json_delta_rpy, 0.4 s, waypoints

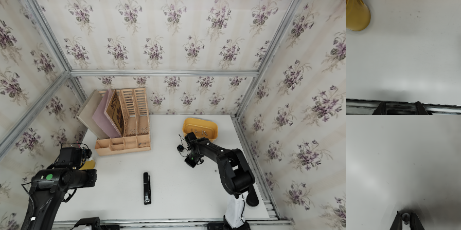R 337 -161 13, 5 7 -100, 76 -65 0, 7. L 181 314 211, 33 3 -94, 7 -100 -1, 28. Camera -63 -26 883, 68 -3 -73, -2 -100 2

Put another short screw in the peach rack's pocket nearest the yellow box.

{"right": {"position": {"x": -0.3, "y": -0.3, "z": 36.1}, "grip": 0.04}, "left": {"position": {"x": -0.2, "y": 0.0, "z": -0.1}, "grip": 0.31}}
